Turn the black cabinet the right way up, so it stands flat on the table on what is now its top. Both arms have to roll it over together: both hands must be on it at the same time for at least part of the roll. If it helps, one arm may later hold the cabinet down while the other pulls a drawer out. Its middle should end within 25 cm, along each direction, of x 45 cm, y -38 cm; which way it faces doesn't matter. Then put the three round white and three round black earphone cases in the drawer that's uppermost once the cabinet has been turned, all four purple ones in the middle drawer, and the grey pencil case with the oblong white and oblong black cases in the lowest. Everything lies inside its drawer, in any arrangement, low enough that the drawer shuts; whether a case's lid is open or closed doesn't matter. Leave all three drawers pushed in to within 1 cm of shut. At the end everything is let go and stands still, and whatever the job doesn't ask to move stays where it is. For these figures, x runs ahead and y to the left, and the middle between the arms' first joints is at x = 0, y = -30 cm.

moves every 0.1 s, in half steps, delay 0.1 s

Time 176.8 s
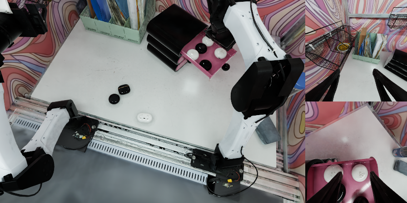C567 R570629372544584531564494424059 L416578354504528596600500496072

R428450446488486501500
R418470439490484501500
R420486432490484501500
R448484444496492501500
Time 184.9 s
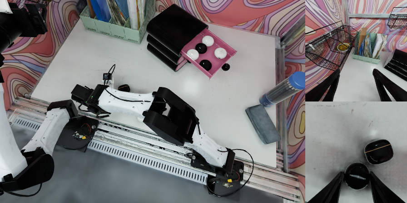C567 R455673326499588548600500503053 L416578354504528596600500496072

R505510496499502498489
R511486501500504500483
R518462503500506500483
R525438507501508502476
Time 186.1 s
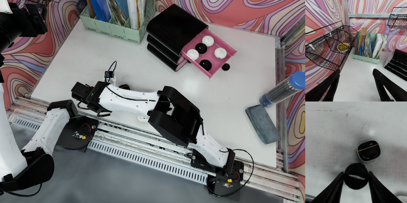C567 R458668326502588547600497501051 L416578354504528596600500496072

R496460509504504507490
R496476507504502505490
R497492503
hold
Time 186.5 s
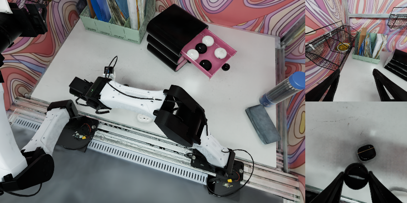C567 R458662327499587549600501500051 L416578354504528596600500496072

R501504502
R501506502
R501504502
R501504502
R501504502
R501504502
R500504500
R500504500
R500506500
R529472500501508504490
R560438499505518509490
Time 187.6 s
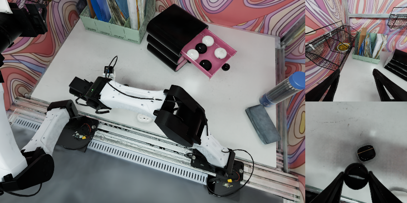C567 R458662327500587549600501499051 L416578354504528596600500496072

R592408500508526512490
R603384503511532518490
R607384502511534518490
R612400499508534512490
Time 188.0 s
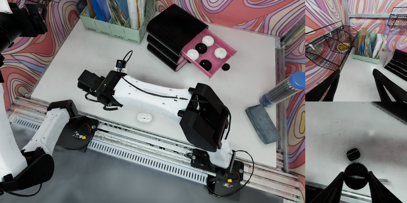C567 R473646327499584554598510486051 L416578354504528596600500496072

R616418497504532505490
R620428498502532501490
R613442501499530498490
R605454503499526496490
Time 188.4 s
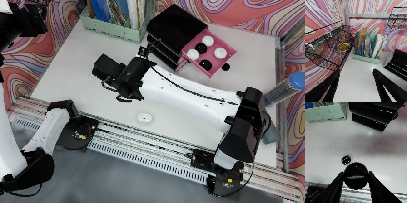C567 R487633329502583556595516473051 L416578354504528596600500496072

R597466505498524494490
R569484501496516493490
R570490505495514491490
R574490512495514491490
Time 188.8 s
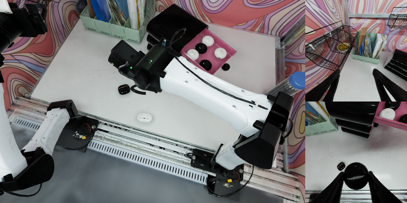C567 R500626331509582556591517462051 L416578354504528596600500496072

R587484520495518491490
R568486511496512493490
R564490513495510491490
R566494518493510490490
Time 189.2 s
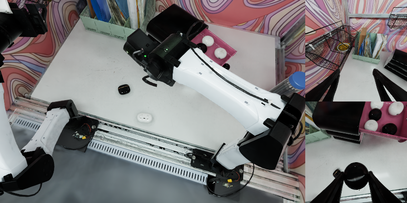C567 R511623335516582554586515452051 L416578354504528596600500496072

R577496528493512490490
R561494522493510492490
R556494521494508493490
R558494527491508492490
